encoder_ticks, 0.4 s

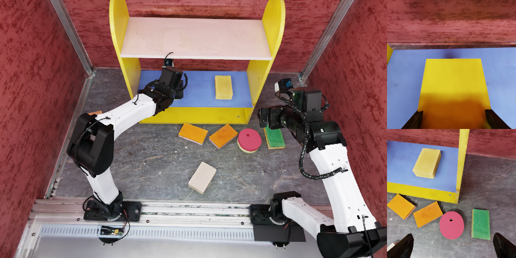R joints 10 55 65 -50 -3 0, 279 -248 291, 74 16 -65, 21 -98 -1, 90. L joints -31 100 77 -15 -25 -19, 456 111 210, 83 0 -56, 0 -100 0, 58. Camera -191 22 923, 53 -1 -85, 2 -100 2
2162,2677,2786,1483,2018,2044,90,1700,3182,2919,1882,1764,1829,58

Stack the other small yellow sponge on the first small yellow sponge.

2162,2677,2786,1483,2018,2044,91,1704,3186,2899,1892,1778,1836,48
